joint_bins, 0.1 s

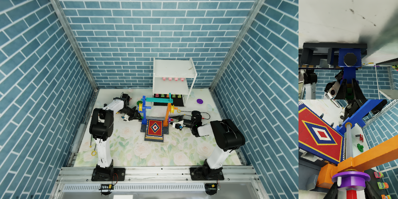R joints 9 102 31 45 -56 -73, 337 -112 83, 37 89 -25, 67 -7 74, 41. L joints -10 118 84 -53 47 -97, 362 116 71, -9 -72 -68, 100 -9 -4, 10. Camera -122 58 892, 63 -1 -78, -1 -100 0

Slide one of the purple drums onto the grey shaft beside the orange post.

129 128 128 129 129 129 0 128 128 128 128 128 128 0
